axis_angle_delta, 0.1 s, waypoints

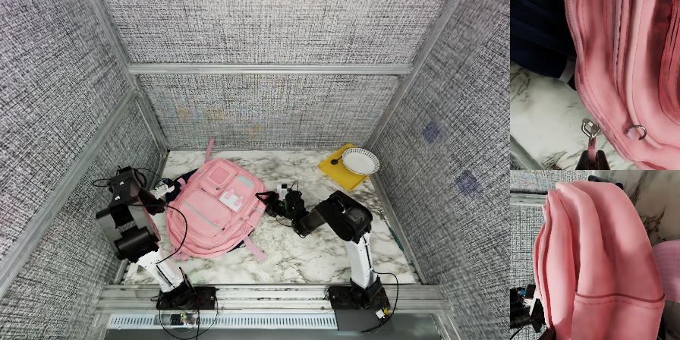R 379 41 67, 55 81 -22, -6 -22 -97, 55. L 310 458 92, 14 -15 -98, -54 -84 5, 5. Camera -127 65 886, 64 0 -77, 0 -100 0

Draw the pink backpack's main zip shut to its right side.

right position: 0.2 -0.2 -0.5; rotation: -0.38 0.39 -0.84 2.2; gripper: 1.5
left position: -6.7 -2.4 -0.8; rotation: -0.27 0.47 0.84 14.9; gripper: 0.0
